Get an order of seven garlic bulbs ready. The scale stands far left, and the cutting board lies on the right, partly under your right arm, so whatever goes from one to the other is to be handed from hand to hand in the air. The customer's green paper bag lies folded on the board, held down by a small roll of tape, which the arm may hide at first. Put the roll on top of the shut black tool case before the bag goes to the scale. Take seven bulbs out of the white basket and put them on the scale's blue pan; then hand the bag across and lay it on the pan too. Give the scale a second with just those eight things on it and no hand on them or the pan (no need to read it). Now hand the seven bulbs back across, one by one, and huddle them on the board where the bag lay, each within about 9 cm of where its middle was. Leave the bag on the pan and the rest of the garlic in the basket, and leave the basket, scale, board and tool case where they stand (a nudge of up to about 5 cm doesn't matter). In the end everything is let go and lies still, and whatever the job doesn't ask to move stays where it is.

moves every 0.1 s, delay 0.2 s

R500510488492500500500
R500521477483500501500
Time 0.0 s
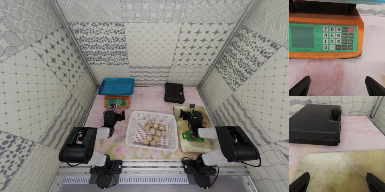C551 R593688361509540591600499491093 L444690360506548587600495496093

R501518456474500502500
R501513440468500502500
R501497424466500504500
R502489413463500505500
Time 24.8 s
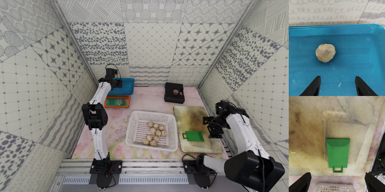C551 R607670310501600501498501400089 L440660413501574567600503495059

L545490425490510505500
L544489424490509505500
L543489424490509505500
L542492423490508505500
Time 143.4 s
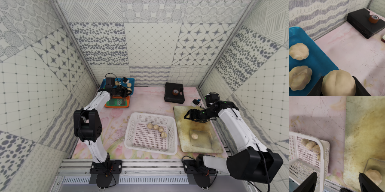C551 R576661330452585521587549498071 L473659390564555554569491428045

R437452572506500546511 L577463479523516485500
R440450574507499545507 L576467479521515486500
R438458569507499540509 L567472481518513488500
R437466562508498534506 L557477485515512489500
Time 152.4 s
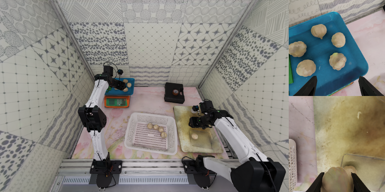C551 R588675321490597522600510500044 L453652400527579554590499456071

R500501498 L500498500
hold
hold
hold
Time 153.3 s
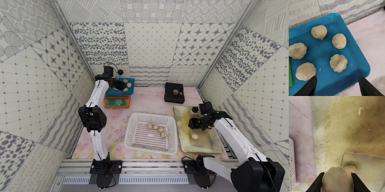C551 R588678320490597521600510500044 L453654401527579556590501455071

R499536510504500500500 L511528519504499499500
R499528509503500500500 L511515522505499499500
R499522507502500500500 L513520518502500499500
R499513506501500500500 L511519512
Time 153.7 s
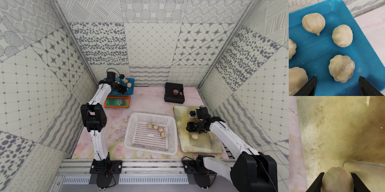C551 R589691319490597521600510499044 L453667404527579556590501456071

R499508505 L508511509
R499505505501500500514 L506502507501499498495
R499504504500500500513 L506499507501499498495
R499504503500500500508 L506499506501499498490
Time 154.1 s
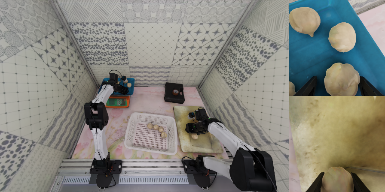C551 R589695319491597521600510499046 L455673406527579554589501455070

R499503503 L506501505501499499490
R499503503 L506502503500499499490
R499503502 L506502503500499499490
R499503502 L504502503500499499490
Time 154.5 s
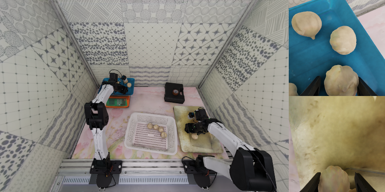C551 R589696319491597521600510499056 L455672407527579555589501455058

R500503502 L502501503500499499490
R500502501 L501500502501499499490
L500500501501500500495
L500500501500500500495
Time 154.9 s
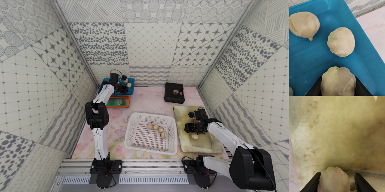C551 R589696320491597521600510499056 L456673407527579555590500456049

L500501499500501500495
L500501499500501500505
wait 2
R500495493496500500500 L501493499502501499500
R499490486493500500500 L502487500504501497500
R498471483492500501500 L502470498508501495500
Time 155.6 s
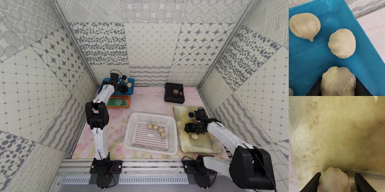C551 R589696320491597521600510499056 L456672408527578556590500456049

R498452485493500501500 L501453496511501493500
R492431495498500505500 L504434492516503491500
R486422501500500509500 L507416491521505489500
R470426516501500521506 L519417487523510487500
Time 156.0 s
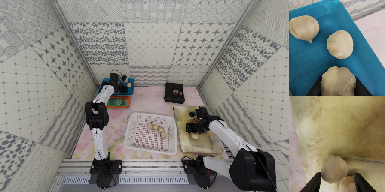C551 R589688318490598515600510499056 L457671408530576558589499455049

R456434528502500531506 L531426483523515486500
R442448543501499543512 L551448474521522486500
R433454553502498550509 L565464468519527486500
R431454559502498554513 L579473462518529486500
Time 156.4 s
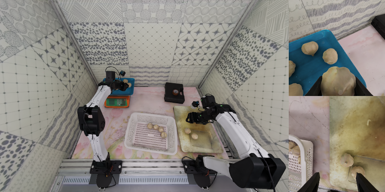C551 R581665327474594522596527500063 L462653404542561567585498448049

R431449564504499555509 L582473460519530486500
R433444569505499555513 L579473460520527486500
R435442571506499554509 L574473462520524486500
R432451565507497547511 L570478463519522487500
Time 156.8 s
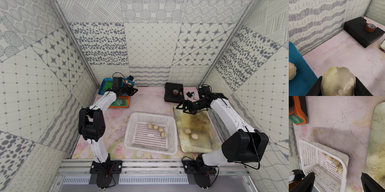C551 R566658343439576521578563498077 L482655394563551559571493430049

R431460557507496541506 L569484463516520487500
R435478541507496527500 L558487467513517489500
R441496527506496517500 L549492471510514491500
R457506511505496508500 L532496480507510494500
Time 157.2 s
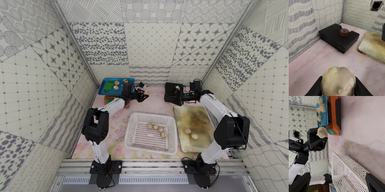C551 R545650365412540525541591499091 L509658381581537545549496413049

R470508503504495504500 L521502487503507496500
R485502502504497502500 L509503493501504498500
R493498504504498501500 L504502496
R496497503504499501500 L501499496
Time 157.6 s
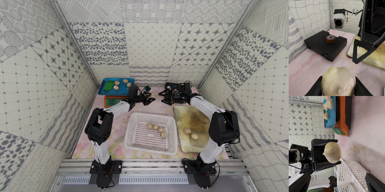C551 R532654368408532521533594500091 L520658374587530538540499409049

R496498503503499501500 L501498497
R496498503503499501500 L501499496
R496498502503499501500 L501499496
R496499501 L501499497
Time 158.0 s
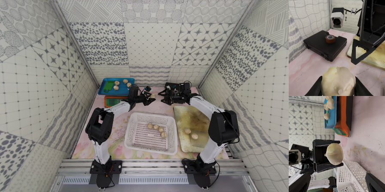C551 R531654369408532521533594502091 L520659374588530538540499408049

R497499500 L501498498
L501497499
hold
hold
